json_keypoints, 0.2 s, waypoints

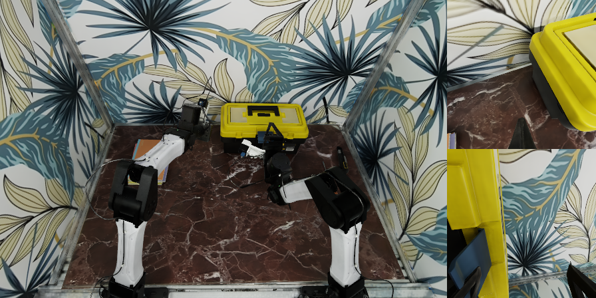R 512 -139 202, 99 -4 14, -14 0 99, 95. L 578 106 167, 76 -27 -59, -34 -94 -1, 0. Camera -116 48 897, 62 -2 -78, -1 -100 1
{"right": {"points": [393.2, -134.5, 185.0, 520.0, -139.5, 145.0, 503.9, -139.2, 258.7]}, "left": {"points": [486.7, 139.0, 237.2, 574.7, 96.6, 166.8, 581.6, 115.4, 166.9]}}

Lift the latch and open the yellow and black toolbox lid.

{"right": {"points": [410.1, -132.2, 232.1, 539.0, -137.3, 200.3, 516.1, -136.9, 312.1]}, "left": {"points": [481.1, 141.2, 277.7, 576.0, 96.8, 218.4, 582.7, 115.6, 218.4]}}
